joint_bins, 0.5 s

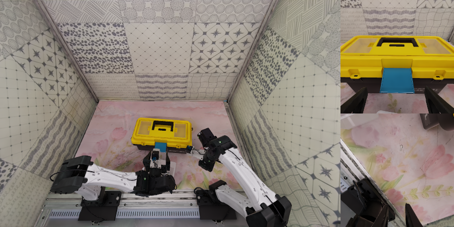R joints 24 57 55 -83 -2 -38, 128 -241 155, 4 7 -100, 87 -49 0, 25. L joints -88 92 51 -13 -79 -53, 175 -3 184, 98 -8 -19, -9 -100 0, 83. Camera -126 -63 882, 64 0 -77, -1 -100 0

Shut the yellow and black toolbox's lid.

done
